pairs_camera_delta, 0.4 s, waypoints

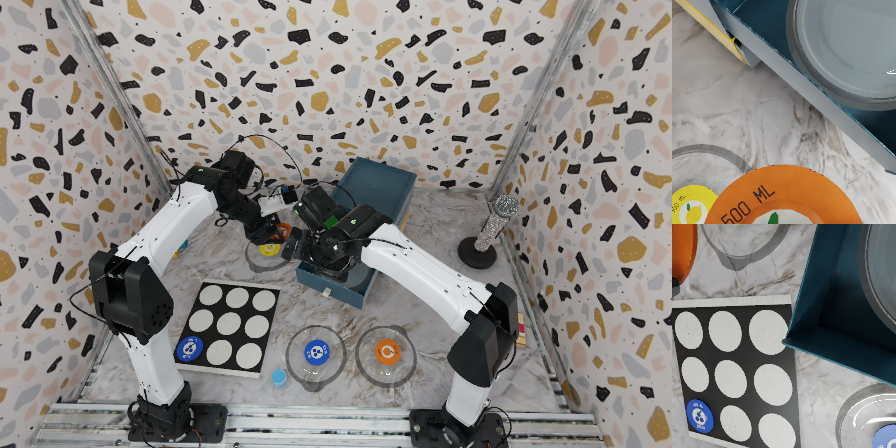R -61 86 758, -40 34 85, 87 42 25, 93. L -144 16 847, 52 41 75, 30 73 -61, 62. Camera 866, 0 -64 -77

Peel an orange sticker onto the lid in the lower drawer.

R: position x=+143 y=-27 z=+30 rotation rx=+6.3 ry=-1.3 rz=+11.6 grip=+1 | L: position x=+94 y=+15 z=-13 rotation rx=-1.8 ry=+10.3 rz=+17.3 grip=-5
